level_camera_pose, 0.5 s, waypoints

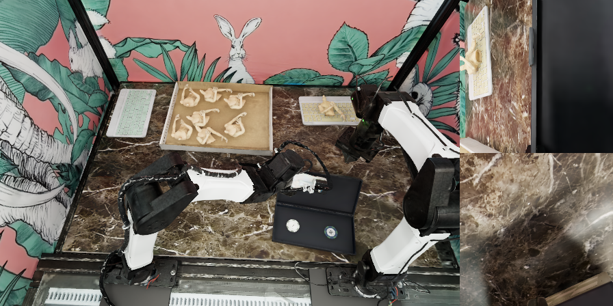R 347 701 423, 0 100 1, 71 1 -71, 0. L 199 728 401, 60 58 54, -12 74 -66, 3. Camera 831, -1 84 54, 100 1 0
R587675356500600501571501429000 L550682350560558554488574434003

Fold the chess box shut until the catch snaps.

R572678348500600500570500429000 L548675341564523573496596474000
